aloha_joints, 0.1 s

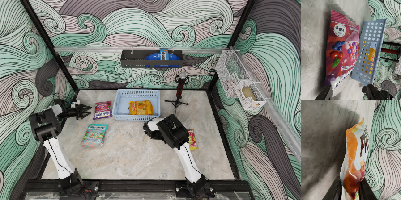R joints 36 133 78 -80 53 51, 295 -255 38, 14 -90 -42, 8 -42 91, 22. L joints 26 135 95 -39 65 -14, 480 374 66, 47 -78 -42, 24 -35 91, 45. Camera -118 -74 912, 64 1 -77, 1 -100 0
[0.453, 2.361, 1.666, -0.679, 1.131, -0.239, 0.50, 0.629, 2.323, 1.364, -1.398, 0.923, 0.883, 0.25]

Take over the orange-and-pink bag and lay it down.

[0.439, 2.429, 1.674, -0.623, 1.131, -0.235, 0.51, 0.630, 2.340, 1.358, -1.365, 0.919, 0.877, 0.51]
